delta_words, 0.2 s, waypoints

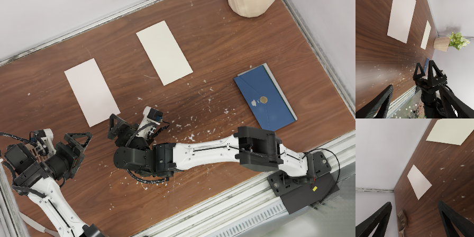R -154 1261 370, -42 44 80, 64 77 -9, 91. L -261 1212 286, 53 57 63, 36 -82 44, 91. Camera 1398, 0 96 29, 100 0 0

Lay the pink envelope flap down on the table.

R left 1 down 1 tipaway 0 open 1 L left 1 tipaway 0 open 1
